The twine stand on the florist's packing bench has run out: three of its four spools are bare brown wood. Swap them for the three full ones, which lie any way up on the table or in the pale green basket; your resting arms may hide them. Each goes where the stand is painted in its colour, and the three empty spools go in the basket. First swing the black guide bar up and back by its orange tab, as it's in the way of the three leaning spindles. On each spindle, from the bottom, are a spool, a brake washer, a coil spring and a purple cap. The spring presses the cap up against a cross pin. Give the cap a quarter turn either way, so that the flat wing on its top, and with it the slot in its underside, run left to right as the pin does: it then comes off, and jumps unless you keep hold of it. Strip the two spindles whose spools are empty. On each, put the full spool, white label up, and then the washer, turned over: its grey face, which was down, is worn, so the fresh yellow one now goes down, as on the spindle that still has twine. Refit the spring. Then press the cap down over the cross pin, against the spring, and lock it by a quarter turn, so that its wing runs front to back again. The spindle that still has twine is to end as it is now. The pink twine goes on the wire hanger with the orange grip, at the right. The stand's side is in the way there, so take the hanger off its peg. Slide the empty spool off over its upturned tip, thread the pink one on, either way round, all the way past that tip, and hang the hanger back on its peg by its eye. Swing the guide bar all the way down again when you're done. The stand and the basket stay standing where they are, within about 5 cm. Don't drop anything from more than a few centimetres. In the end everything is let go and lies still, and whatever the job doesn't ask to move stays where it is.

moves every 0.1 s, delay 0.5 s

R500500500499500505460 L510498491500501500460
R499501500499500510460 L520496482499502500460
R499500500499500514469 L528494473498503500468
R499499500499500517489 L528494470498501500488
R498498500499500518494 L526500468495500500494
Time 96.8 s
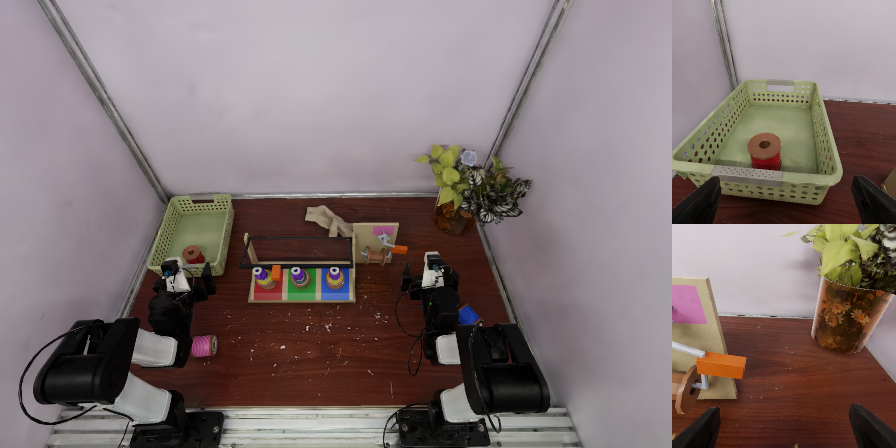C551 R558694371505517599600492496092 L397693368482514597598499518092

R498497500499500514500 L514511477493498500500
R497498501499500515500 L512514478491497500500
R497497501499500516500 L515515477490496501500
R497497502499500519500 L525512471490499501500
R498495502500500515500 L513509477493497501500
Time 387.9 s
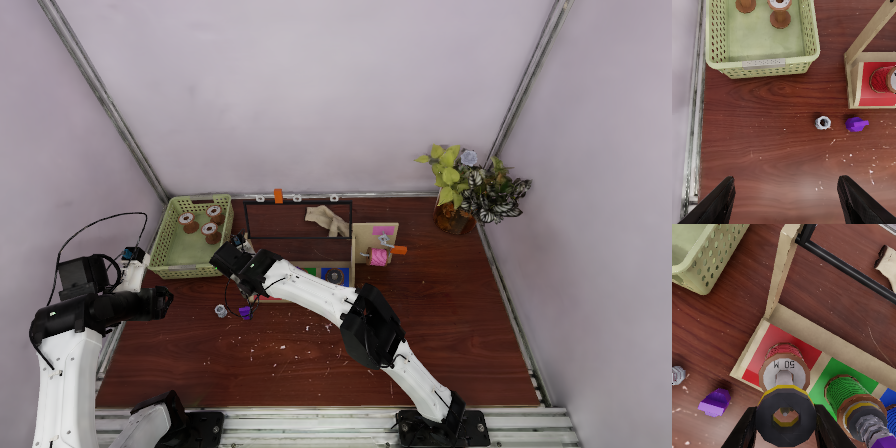C551 R446694361486581557587482546039 L394672334500582557600500500072

R501511499
R501511499
R501510499
R500506500
hold
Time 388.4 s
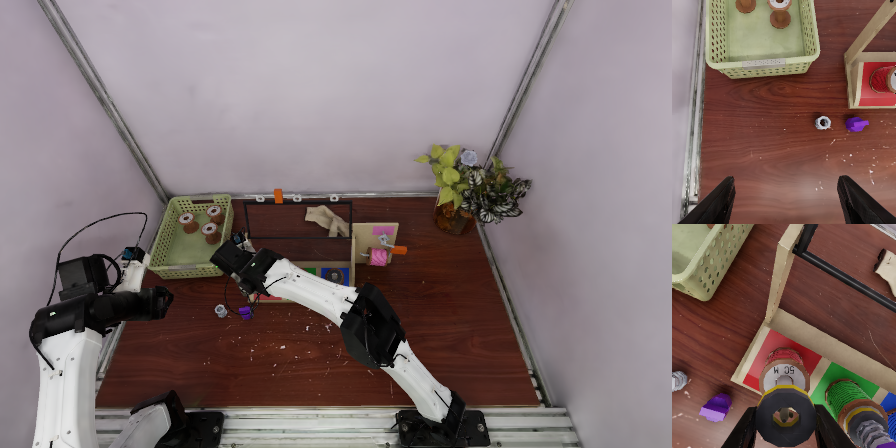C551 R446694363485580558587484546039 L394672334500582557600500500072

hold
hold
hold
hold
R501502501 L505507503497502501489
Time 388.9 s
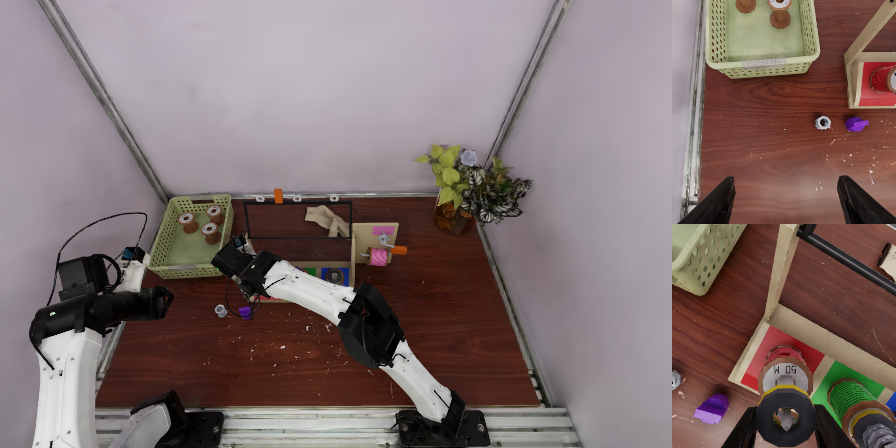C551 R446697362486581557587483546039 L394672334500582557600500500072

R501505502 L509515506494505502489
R500507503 L515526509490508503493
R500508504 L516536512488509504500
R499506504 L511530510490506504500
R499507504 L510528511491506504500
R499507504 L511527513491507505500
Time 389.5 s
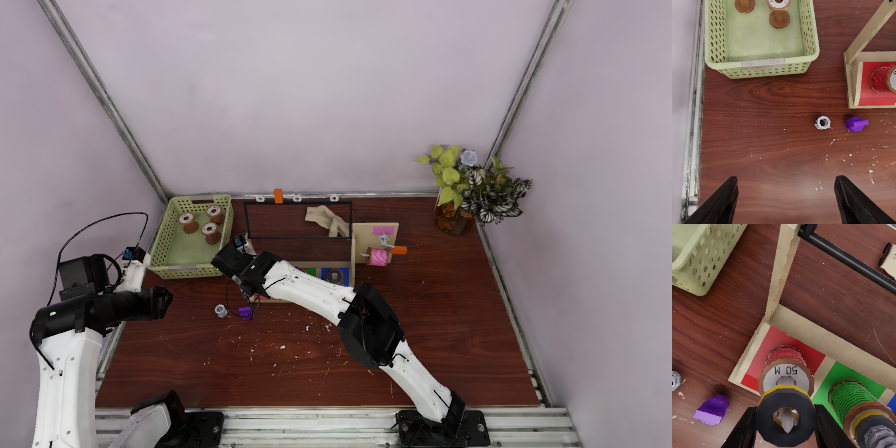C551 R446697362486581557587483546039 L395672335501583556600501498065

R499506503 L511525513492507505500
R499508503 L513531512490508505500
R500509503 L513532512490508505500
R500508503 L512528511491508505500
R500508503 L512531511491508505500
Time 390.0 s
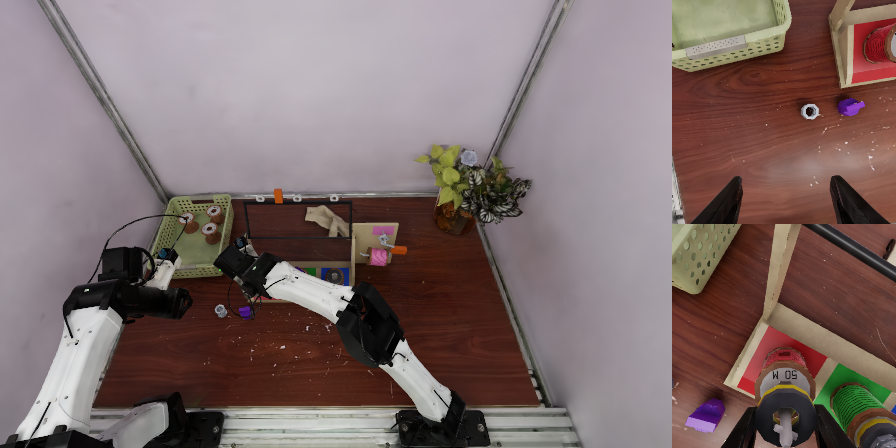C551 R446700363486581557587483546039 L402684338506591542599501484062

R500508503 L513532512491509505500
R500507503 L511528511493508504500
R500505502 L508530511494506504500
R500503501 L506530512497505504500
R500502500499499500522 L504531511499504503500
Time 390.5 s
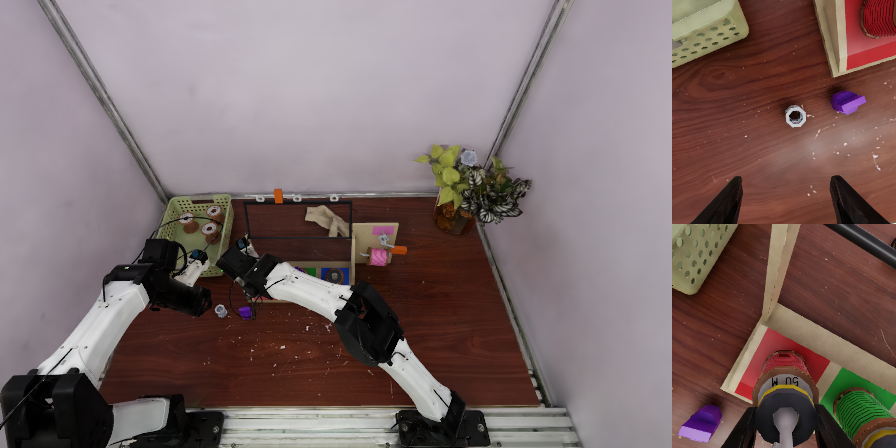C551 R446702364486581557587483546039 L410696343508596526596500471062

R500502500499499500522 L502531507500502503500
R500502501499500500520 L498520504
L498510504
R499490493 L498504503
R499478486500499500500 L498503501
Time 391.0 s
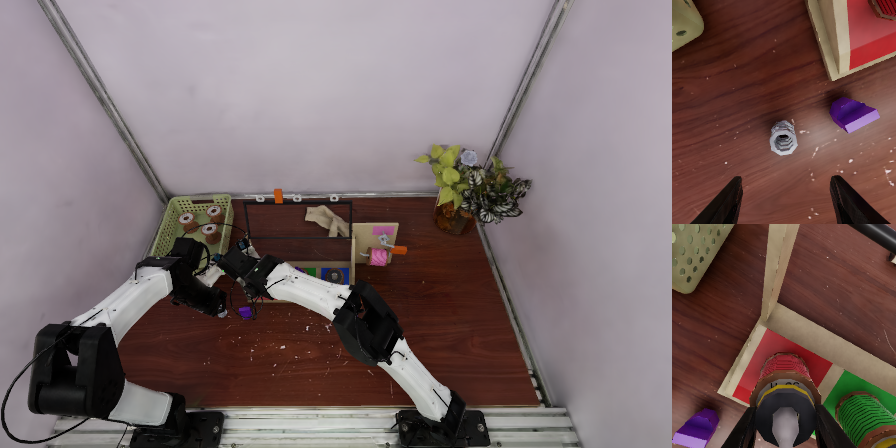C551 R446704365486581557587483546039 L415709347507598516593499462062

R501464479 L498504498
R503451476 L498504497
R502449480502500503500 L498504497
R509442480503501505500 L498503497
R518440480503502505500 L499502498
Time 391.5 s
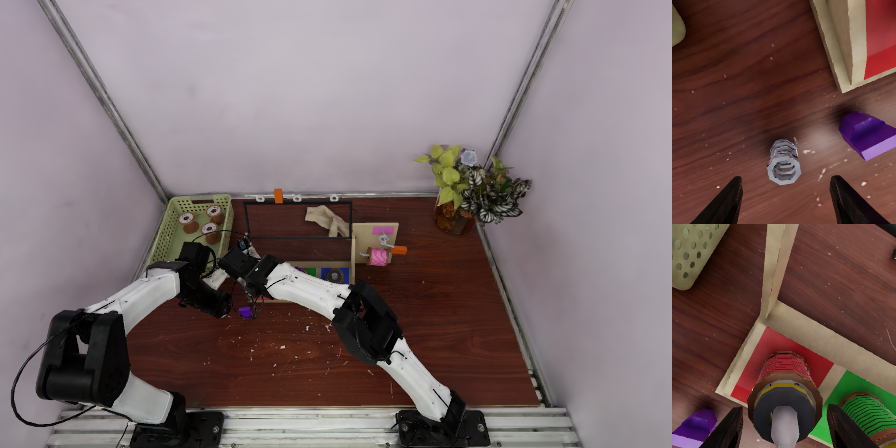C551 R447705365487582556587482546059 L415714348507598517592500462062

R522446478503502504500
R530456476501503503500
R536467475499503502500
R542475476498504501500
R543479476496504502500
